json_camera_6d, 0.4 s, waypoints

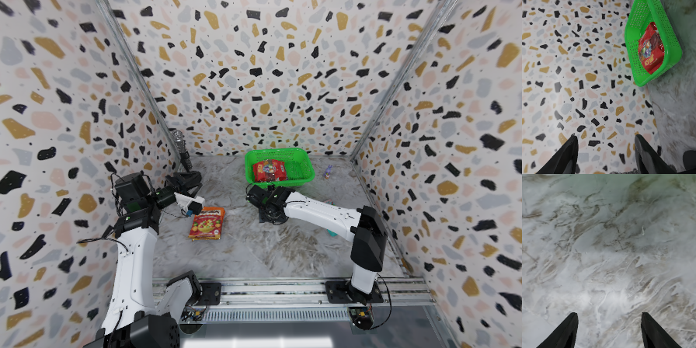R 46 183 722, 1 37 93, 100 -3 0, 56. L -222 21 582, 65 -44 62, -12 75 65, 52. Camera 791, 2 -64 -77
{"right": {"position": [0.046, 0.183, 0.722], "rotation": [-0.024, -0.927, 0.374, 1.000, -0.027, -0.003], "gripper": 0.056}, "left": {"position": [-0.222, 0.021, 0.582], "rotation": [0.754, 0.499, -0.427, -0.124, 0.746, 0.654], "gripper": 0.052}}

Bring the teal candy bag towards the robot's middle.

{"right": {"position": [0.128, 0.184, 0.744], "rotation": [-0.217, -0.880, 0.422, 0.882, -0.362, -0.302], "gripper": 0.055}, "left": {"position": [-0.222, 0.021, 0.582], "rotation": [0.754, 0.500, -0.427, -0.124, 0.746, 0.654], "gripper": 0.053}}
